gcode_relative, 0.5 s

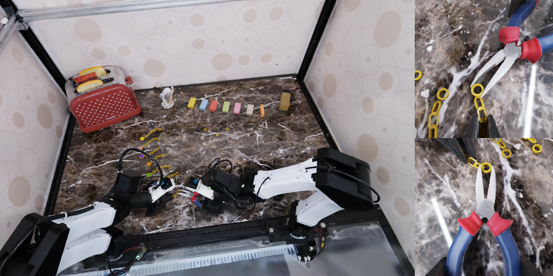R 128 -8 30, 22 52 -82, 92 -40 -1, 65. L 158 124 13, 25 -72 -64, -95 -31 -1, 9. Camera -178 -2 859, 57 -4 -82, -11 -99 -2

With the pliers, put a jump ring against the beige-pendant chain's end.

T1 G91 G1 X0.9 Y1.2 Z1.9 A0.3 B-0.2 C-0.1 S24.4
T2 G91 G1 X0.0 Y0.0 Z0.0 A0.0 B0.0 C0.0 S8.2
